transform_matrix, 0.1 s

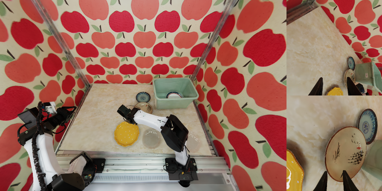R 321 7 92, 58 -7 -81, 67 -52 53, 27. L 263 385 266, 86 -14 -49, 32 -60 73, 40. Camera -53 -54 793, 63 0 -77, 0 -100 0
right matrix: 0.462 0.670 0.581 0.321 0.850 -0.522 -0.074 0.007 0.254 0.528 -0.811 0.092; gripper: 0.027
left matrix: 0.400 0.322 0.858 0.263 0.789 -0.598 -0.144 0.385 0.467 0.734 -0.493 0.266; gripper: 0.040

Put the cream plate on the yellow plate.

right matrix: 0.464 0.703 0.539 0.313 0.858 -0.508 -0.076 0.010 0.220 0.497 -0.839 0.070; gripper: 0.026
left matrix: 0.400 0.321 0.858 0.263 0.789 -0.598 -0.144 0.385 0.467 0.734 -0.493 0.266
